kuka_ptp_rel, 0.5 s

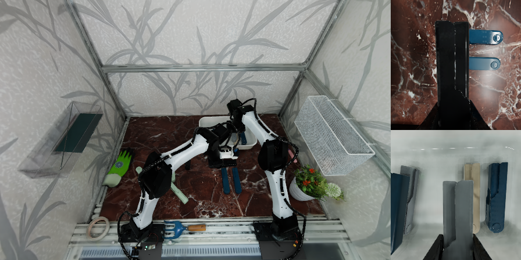R joints 17 138 132 -68 6 17, 512 -168 106, 30 -1 -96, -2 -100 0, 30. L joints -47 118 107 -65 13 37, 279 -54 130, -1 -31 -95, -100 -6 3, 31. Camera -121 61 882, 64 0 -77, -1 -100 -1

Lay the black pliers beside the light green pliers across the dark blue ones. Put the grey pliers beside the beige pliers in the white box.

R: PTP_REL {A1 -0.12, A2 0.01, A3 -0.13, A4 0.01, A5 -0.21, A6 0.01}
R: GRIP(27.1)
L: PTP_REL {A1 -2.16, A2 4.15, A3 -1.07, A4 5.28, A5 0.05, A6 0.16}
L: GRIP(27.8)
